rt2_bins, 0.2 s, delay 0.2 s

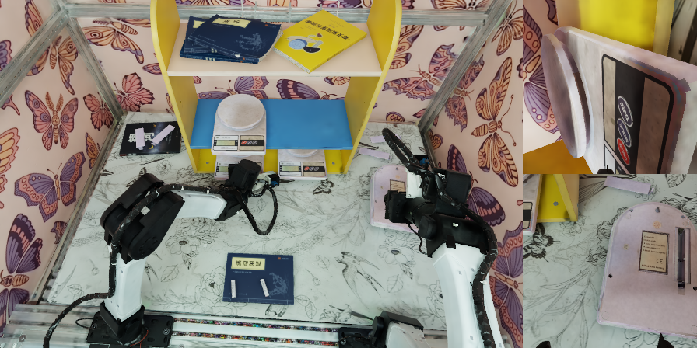R 293 -334 201, 70 0 -72, 0 -100 0, 60. L 462 72 58, 87 5 -49, -49 -2 -87, 0. Camera -98 -27 848, 57 4 -82, 6 -100 -1

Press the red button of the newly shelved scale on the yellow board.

0 128 128 128 128 128 128 91 128 129 123 128 128 128 255
